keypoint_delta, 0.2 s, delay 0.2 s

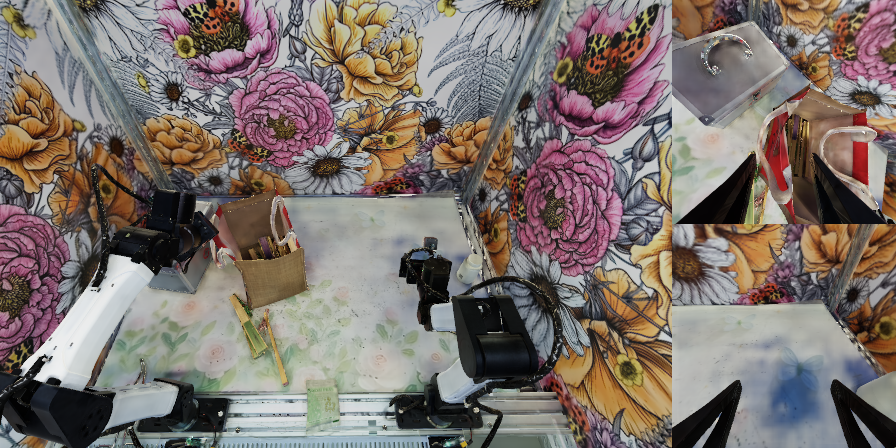R 258 777 526, 11 35 93, 99 -4 -10, 93. L -335 595 475, -11 71 70, 76 -39 52, 56. Camera 878, 0 76 65, 100 0 0

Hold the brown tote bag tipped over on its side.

L508500499485521483506508485
